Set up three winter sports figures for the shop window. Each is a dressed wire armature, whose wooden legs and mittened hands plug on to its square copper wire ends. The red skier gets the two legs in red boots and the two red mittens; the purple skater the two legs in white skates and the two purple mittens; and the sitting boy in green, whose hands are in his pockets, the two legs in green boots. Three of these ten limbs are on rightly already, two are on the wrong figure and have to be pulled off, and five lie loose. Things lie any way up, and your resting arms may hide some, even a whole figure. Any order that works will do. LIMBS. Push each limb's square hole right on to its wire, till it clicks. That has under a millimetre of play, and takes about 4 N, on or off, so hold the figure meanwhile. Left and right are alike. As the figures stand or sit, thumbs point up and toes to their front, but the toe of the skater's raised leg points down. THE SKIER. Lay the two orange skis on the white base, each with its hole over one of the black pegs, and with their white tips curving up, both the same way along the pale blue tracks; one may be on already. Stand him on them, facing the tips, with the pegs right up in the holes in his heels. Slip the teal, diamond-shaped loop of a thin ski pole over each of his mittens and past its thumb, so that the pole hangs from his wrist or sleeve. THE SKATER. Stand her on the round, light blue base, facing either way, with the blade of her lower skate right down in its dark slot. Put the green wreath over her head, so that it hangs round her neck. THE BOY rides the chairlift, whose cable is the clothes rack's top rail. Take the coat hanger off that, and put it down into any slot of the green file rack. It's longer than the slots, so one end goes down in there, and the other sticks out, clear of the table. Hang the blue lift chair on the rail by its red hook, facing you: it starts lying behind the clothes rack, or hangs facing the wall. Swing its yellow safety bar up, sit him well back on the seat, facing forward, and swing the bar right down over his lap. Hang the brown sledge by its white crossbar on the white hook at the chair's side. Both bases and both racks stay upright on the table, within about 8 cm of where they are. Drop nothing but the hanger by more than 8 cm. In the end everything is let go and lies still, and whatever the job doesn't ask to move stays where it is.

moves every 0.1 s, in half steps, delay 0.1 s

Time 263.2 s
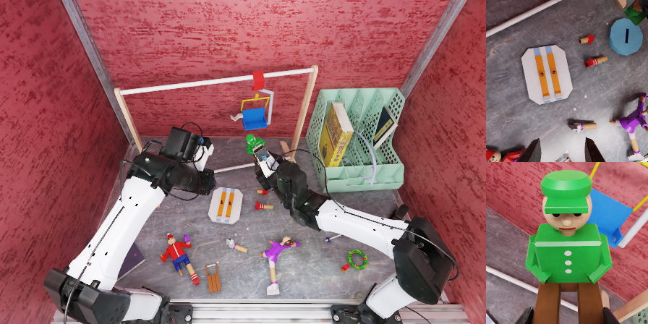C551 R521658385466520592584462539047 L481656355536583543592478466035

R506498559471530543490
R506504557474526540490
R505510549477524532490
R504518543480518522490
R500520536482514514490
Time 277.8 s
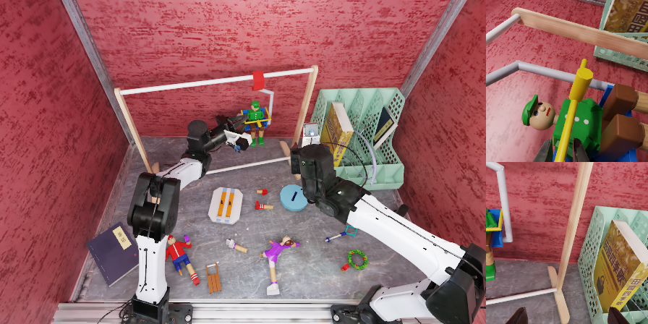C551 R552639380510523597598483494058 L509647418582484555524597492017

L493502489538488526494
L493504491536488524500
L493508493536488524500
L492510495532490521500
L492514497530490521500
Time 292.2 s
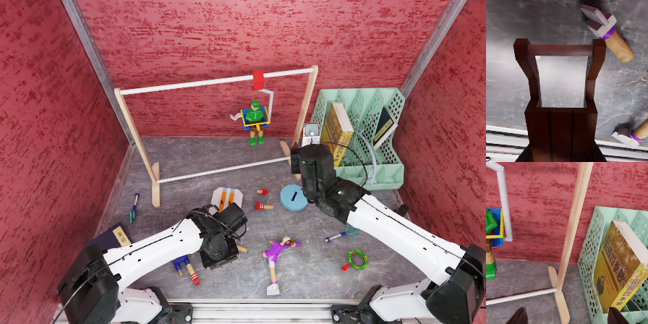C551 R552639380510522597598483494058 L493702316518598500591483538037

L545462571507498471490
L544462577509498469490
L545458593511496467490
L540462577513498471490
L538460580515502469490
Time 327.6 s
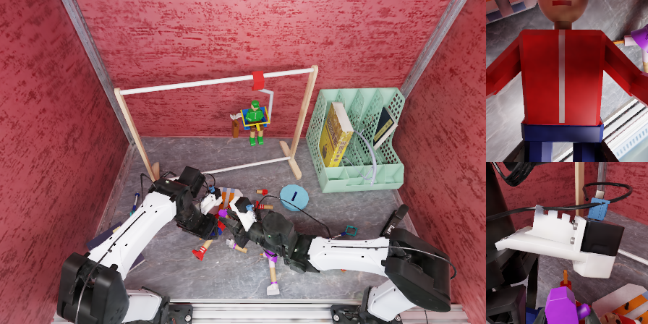C551 R491674340418519553555505583025 L481690331539592498582464455050

R504520498497500494500
R504518500497502494500 L498498502
R504518500497502494500 L498498504
R504518500497502494500 L498498504
R504518500497502494500 L498498504
R504514502
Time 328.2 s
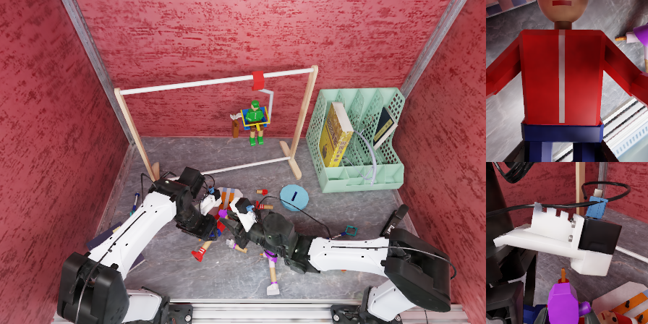C551 R491675340418521553555505584024 L480690330538592496582464456050

R502508502 L504498504
R502504502 L504498504
L504498504
L504498504
L504496504
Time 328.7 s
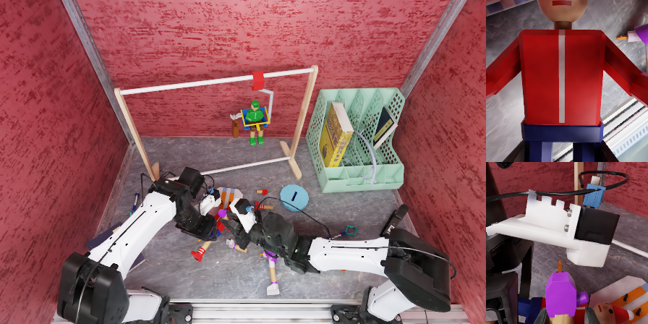C551 R492677340418523553555505583024 L480690330538592496583464456050

L504498504
R498496498498496500500 L504498504
R496494496494492497500 L502498502
R497492494493488493500
R495486493491486493500
R492482495494488497500
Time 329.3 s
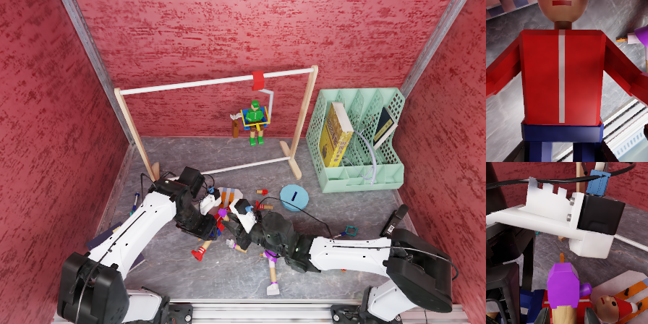C551 R492678339418527551554505584024 L480690331538592497582464456050

R492486495496490500500
R492492495498492500500
R494492497
R494488499
R494486501
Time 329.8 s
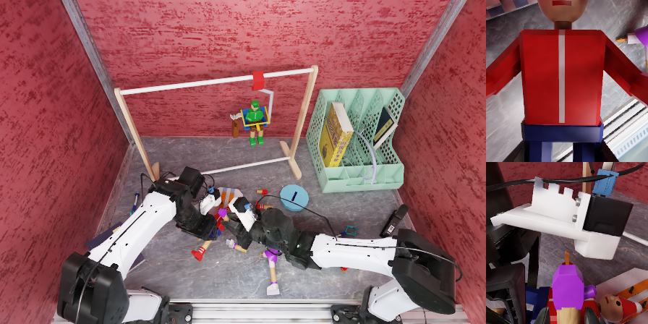C551 R492678339417530547551506586024 L480690331538592497582464456050

R496488500
R498492500
hold
hold
hold
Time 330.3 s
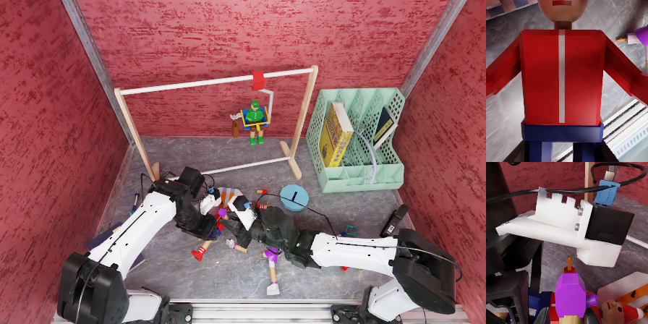C551 R491676339416529546550507586024 L480690331538592497582464456050

R500498500500502500475
R500498500500502500475
R498500498500500502486
R498500498500500502486
R498500498500500502486
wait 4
R498480504503500506490 L500504496498500502490
R493462505507500511490 L497510492496502504490
R491444507508500517490 L495516485493502505490
R487424509512500521490 L492520483491500507490
R485406509515500528490 L490524479489502509490
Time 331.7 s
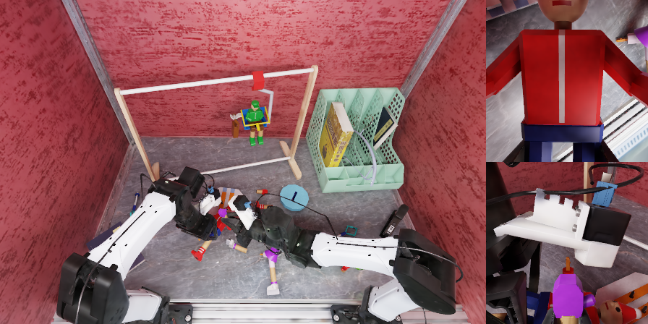C551 R491676339416529547550507586014 L480690331538592497582464456050

R485388511519502532490 L489528473485502511490
R485386511517502532490 L489528473485502511490
R485384512517502532490 L489530473485502511490
R491432509509502515490 L493520487491500507490
R497492506498500498490 L496510500498498504490
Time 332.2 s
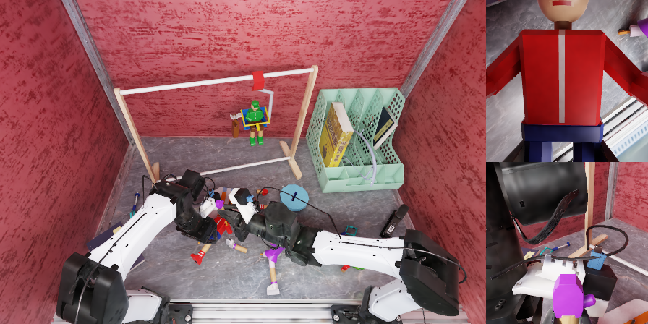C551 R489664340414516548549507587014 L480692328537593495582464456050

R500524504493500487490 L498508502
R500534504492500483490 L500506504500498502490
R500536504492500483490 L499504506
R500536504492500483490 L499502508502498500490
R502538502490500483490 L501500508
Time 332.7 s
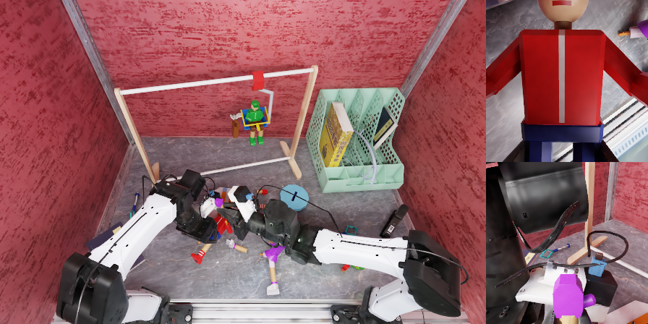C551 R489663340414518548549507587014 L480692329538592495582464456050

R502540504490500483490 L503498508502498498490
R500540504490500483490 L503496508
R500534504491500485490 L501496508
R500530504493500489490 L501496506
R500528504495500491490 L503496506
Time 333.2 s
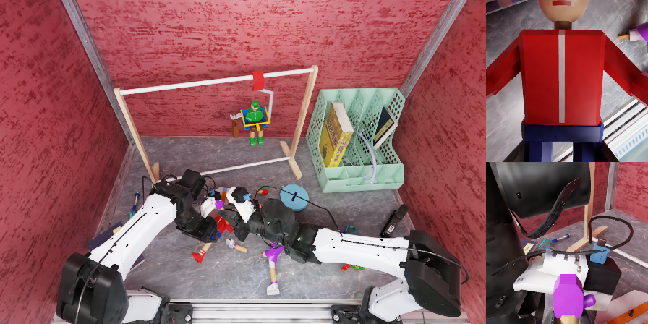C551 R489666340415524547550507587014 L480692330538592496582464455050

R500526504495502491490 L503496506
R499526506495502491490 L503496506
R499526506495500491490 L503496506
R498522504497500494490 L504498504
R500518504497500494490
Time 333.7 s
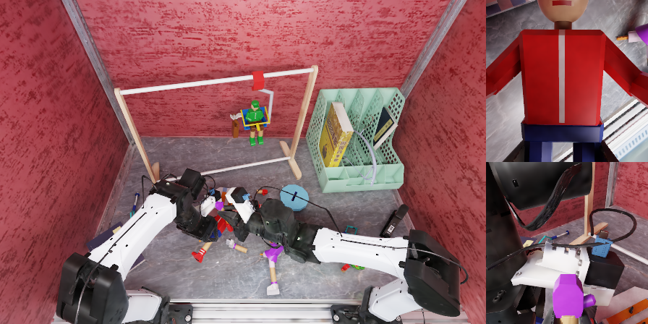C551 R489668340416527547550507586014 L480691330538592497582464455050

R500510502
hold
hold
hold
hold
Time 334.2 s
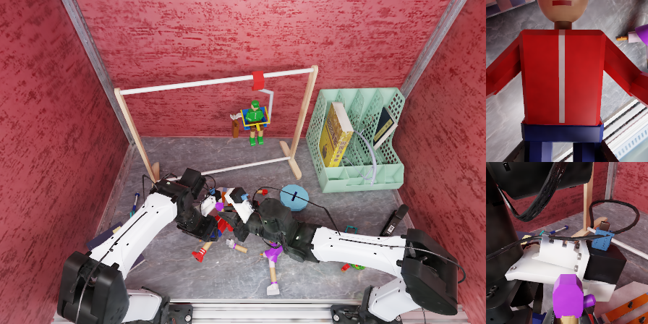C551 R489670341416529546550507586014 L480691330538592497582464455050

hold
R505498494501498488490
R509498491500496476490
R520494482502492464490 L483494506506496501490
R533492471503488456490 L467490511510494501490
R542494464503486454490 L440480514518490504490
R546492459503484454490 L420474512525488509490
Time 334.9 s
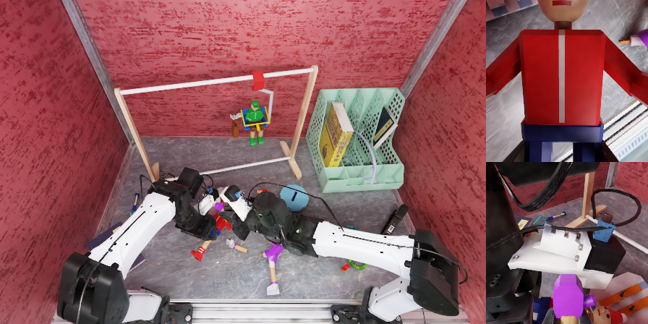C551 R490669340421542544548499587014 L478691332539592499583464458050

R542496460502484458490 L415474503525492511490
R540504460502484460490 L410480499522492516490
R539506458502482462490 L408486499518492520490
R537504456502480462490 L403486502518490522490
R530496463503484472490 L428490499514496518490
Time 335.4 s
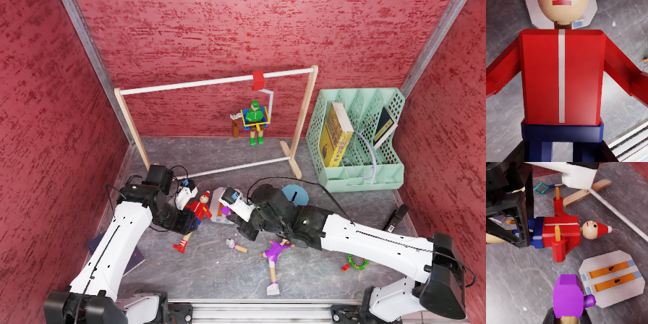C551 R496668336430560539541489591014 L463684336535592519589474463050

R526496462503482474490 L427486505514496518490
R526504462501480472490 L427478511516496518490
R524504460501478468490 L412470519518490520490
R518504464501482474490 L432474515516494518490
R516516465499480472490 L432476513514496520490
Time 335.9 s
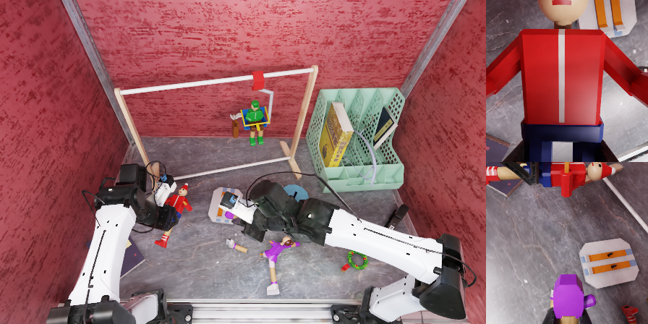C551 R499665333436569534531482594014 L448680339526592530594483470050

R518530466497478468490 L428476515512496519490
R516530465498476466490 L413470523514494522490
R513524467499480472490 L430478519512496519490
R512524465497478472490 L432484519508498519490
R509526467497476472490 L426484520508498519490
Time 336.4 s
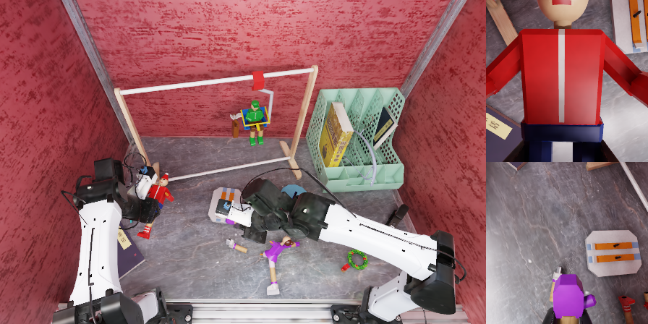C551 R501667330444578528518479596015 L436675343517591539597492476050

R507528467497474470490 L409476527510494521490
R509526469497478474490 L427480521510498519490
R507532469495476471490 L428480519510500519490
R503534468495474471490 L424480520510500521490
R499538468495472469490 L407478525510496521490
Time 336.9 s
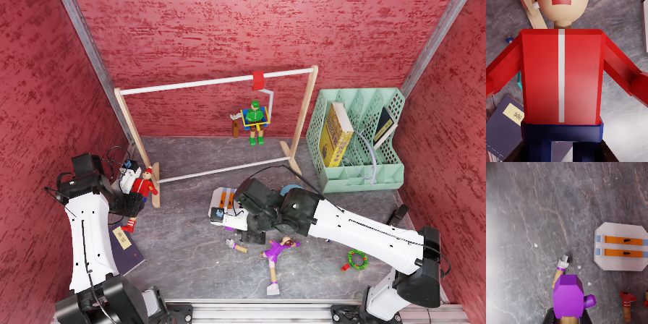C551 R500670327453585522505478597015 L423672347509590543598499480050

R503534468495476475490 L429484521508498519490
R499546468493472469490 L430482513508500521490
R491558467492466465490 L427480507506498521490
R479578468490462461490 L437482504504498519490
R479594466488460459490 L459490504505500515490
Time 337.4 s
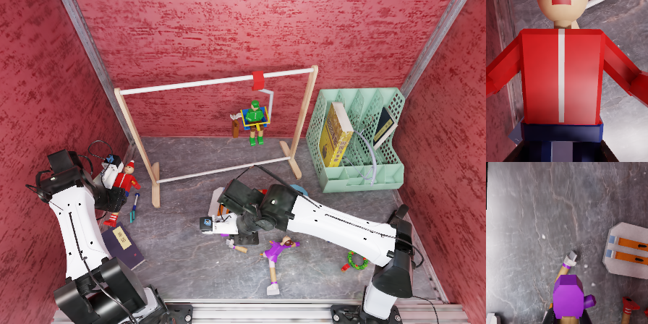C551 R496676326463592514488481597014 L409669350501588547599507484050

R493582467490466463490 L482496500503504512490
R495576469491470469490 L488498499501502510490
R495574469491472471490 L488498499501502508490
R489582471491470473490 L488498499501500508490
R495568471490476477490 L490498499501500506490
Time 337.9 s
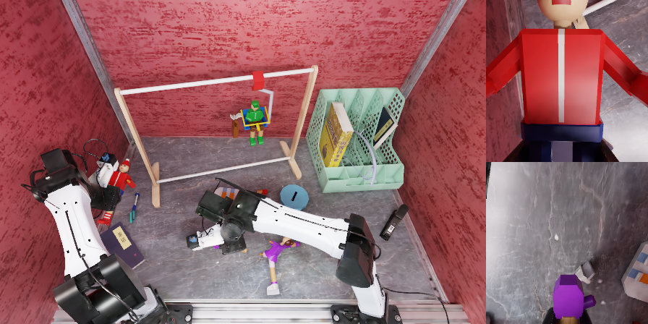C551 R490692324479598505470488595015 L407668350499588548598510484050

R501572472490478477490 L492500499
R501566474492480479490 L494500497
R497564474492482481490
R501566474492482481490
R507548475491486485490 L502502496
